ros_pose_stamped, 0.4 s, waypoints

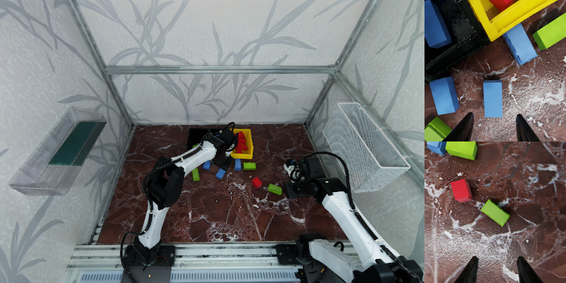R 229 -276 138, 41 9 -91, 21 -98 0, 41. L 378 -2 96, 24 -18 -95, -58 -82 1, 46. Camera -122 55 884, 64 0 -77, -1 -100 0
right_pose: {position: {x: 0.2291, y: -0.2765, z: 0.1377}, orientation: {x: -0.971, y: -0.105, z: -0.215, w: 0.022}}
right_gripper: {position: 0.0409}
left_pose: {position: {x: 0.3784, y: -0.0016, z: 0.0958}, orientation: {x: 0.942, y: -0.300, z: 0.142, w: 0.052}}
left_gripper: {position: 0.0464}

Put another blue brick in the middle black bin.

right_pose: {position: {x: 0.2293, y: -0.2765, z: 0.1377}, orientation: {x: -0.971, y: -0.105, z: -0.215, w: 0.022}}
right_gripper: {position: 0.0398}
left_pose: {position: {x: 0.3653, y: 0.0121, z: 0.0628}, orientation: {x: 0.953, y: -0.275, z: 0.121, w: 0.037}}
left_gripper: {position: 0.0474}
